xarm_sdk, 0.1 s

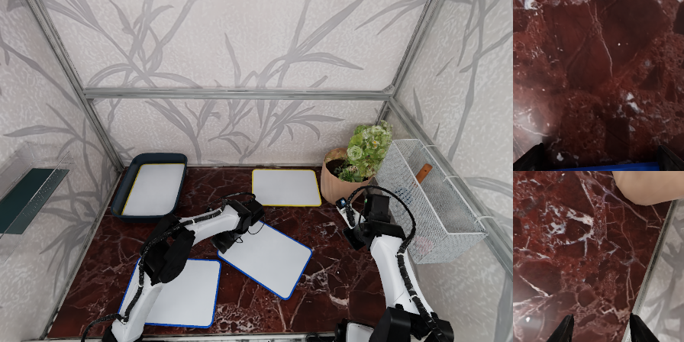R 301 -385 151, 51 -15 -85, 38 -84 38, 44. L 362 57 15, 29 34 -90, 79 -61 2, 84. Camera -121 -34 888, 69 -3 -73, -2 -100 2
right.set_servo_cartesian([300.6, -385.2, 150.8, 155.8, -21.7, 33.8])
right.set_gripper_position(413)
left.set_servo_cartesian([361.6, 57.0, 15.3, 178.5, -26.2, 53.0])
left.set_gripper_position(779)

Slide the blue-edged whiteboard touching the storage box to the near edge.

right.set_servo_cartesian([300.5, -385.1, 150.6, 155.8, -21.7, 33.9])
right.set_gripper_position(415)
left.set_servo_cartesian([346.6, 43.1, 20.3, 175.0, -23.4, 56.5])
left.set_gripper_position(787)
